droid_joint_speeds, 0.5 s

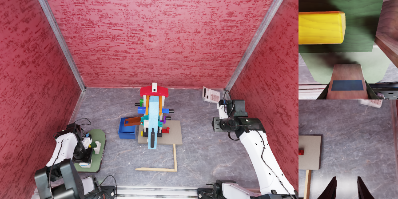R joints -1 66 66 -58 -1 0, 288 -307 225, 52 0 -85, 0 -100 0, 33. L joints 24 73 42 -66 -3 24, 140 376 69, -12 0 -99, -1 -100 0, 44. Camera -122 37 898, 65 1 -76, 2 -100 1

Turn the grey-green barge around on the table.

[0.00, 0.00, 0.00, 0.00, 0.00, 0.00, 0.66, 0.19, 0.00, 0.00, 0.07, -0.05, 0.90, 1.00]
